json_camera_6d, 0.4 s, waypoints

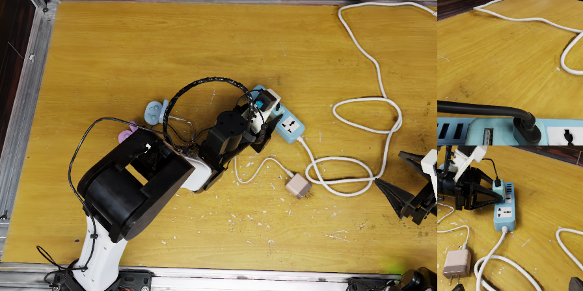R 326 46 653, -64 -54 55, 73 -64 23, 73. L 122 -78 812, 70 -52 49, 69 68 -25, 40. Camera 793, -1 -33 -95
{"right": {"position": [0.326, 0.046, 0.653], "rotation": [-0.232, -0.549, -0.803, 0.734, -0.641, 0.226], "gripper": 0.073}, "left": {"position": [0.122, -0.078, 0.812], "rotation": [0.207, -0.510, -0.835, 0.688, 0.682, -0.246], "gripper": 0.040}}

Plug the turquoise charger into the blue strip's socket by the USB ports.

{"right": {"position": [0.326, 0.046, 0.653], "rotation": [-0.238, -0.543, -0.805, 0.735, -0.643, 0.216], "gripper": 0.073}, "left": {"position": [0.120, -0.074, 0.812], "rotation": [0.232, -0.518, -0.823, 0.688, 0.686, -0.238], "gripper": 0.031}}
